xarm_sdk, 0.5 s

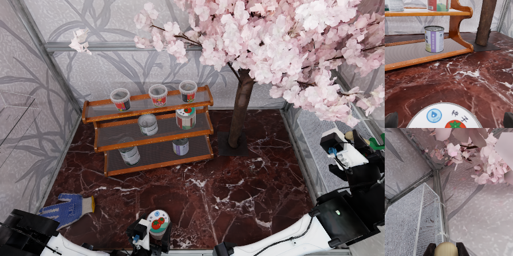R 195 -437 473, 97 -22 1, -13 -53 84, 20. L 109 65 115, 94 -33 -12, -33 -94 7, 93. Camera -112 -58 887, 63 0 -77, -1 -100 0
right.set_servo_cartesian([195.0, -437.1, 473.1, 89.6, -33.1, 77.4])
right.set_gripper_position(184)
left.set_servo_cartesian([108.5, 65.3, 115.2, 149.3, -82.2, 11.5])
left.set_gripper_position(848)

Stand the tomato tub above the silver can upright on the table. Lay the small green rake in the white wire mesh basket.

right.set_servo_cartesian([197.2, -458.6, 456.5, 95.8, -50.8, 74.1])
right.set_gripper_position(139)
left.set_servo_cartesian([144.0, 97.8, 170.1, 177.8, -80.6, -16.8])
left.set_gripper_position(850)
